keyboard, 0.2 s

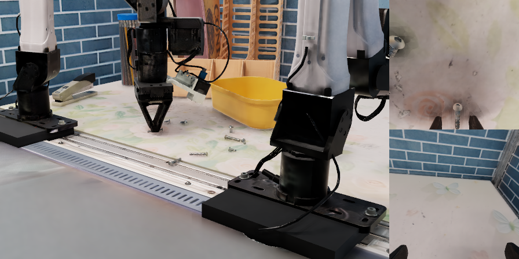R 392 174 849, 70 19 69, 71 -15 -68, 94. L -84 278 939, 0 100 0, 23 0 -97, 24. Camera 296, 0 30 96, 100 0 0

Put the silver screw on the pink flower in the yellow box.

L> f2
